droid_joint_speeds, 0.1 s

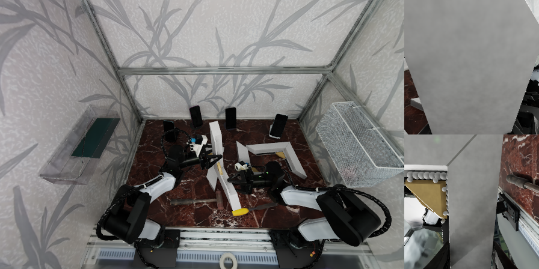R joints 29 84 22 55 -64 98, 192 -23 182, -7 100 -6, -26 -7 -96, 41. L joints -23 84 38 49 50 -18, 304 32 260, 27 -96 2, -92 -26 29, 59. Camera -89 80 892, 62 3 -79, 1 -100 -3

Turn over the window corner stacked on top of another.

[0.00, 0.01, -0.04, -0.14, 0.04, 0.07, 0.71, -0.01, -0.05, 0.01, 0.07, -0.05, -0.02, 0.52]
